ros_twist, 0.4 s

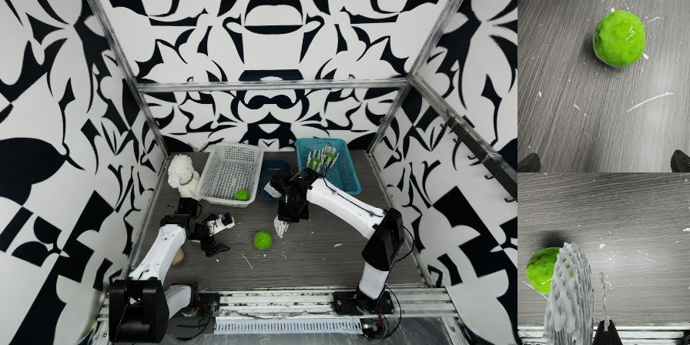R 243 -50 164, -1 7 -100, -8 -99 -7, 2. L 206 194 109, 15 -64 -76, -96 -28 5, 90. Camera -127 63 907, 63 0 -78, -1 -100 0

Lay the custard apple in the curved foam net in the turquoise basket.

right_twist: {linear: {x: 0.009, y: -0.081, z: 0.025}, angular: {x: -0.01, y: 0.02, z: -0.05}}
right_gripper: {position: 0.000}
left_twist: {linear: {x: 0.000, y: -0.051, z: -0.058}, angular: {x: -0.45, y: -0.12, z: -0.13}}
left_gripper: {position: 0.092}
